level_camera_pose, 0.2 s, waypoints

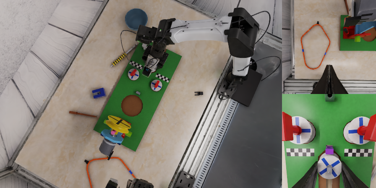R 55 801 247, -15 94 -31, -89 0 45, 53. L -36 650 -238, -36 91 19, 44 -1 90, 0. Camera 845, 0 99 13, 100 0 0
R514700312485594469411500545053 L491662190464591519544499590000

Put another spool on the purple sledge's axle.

R514700312485594469411500545070 L491663190
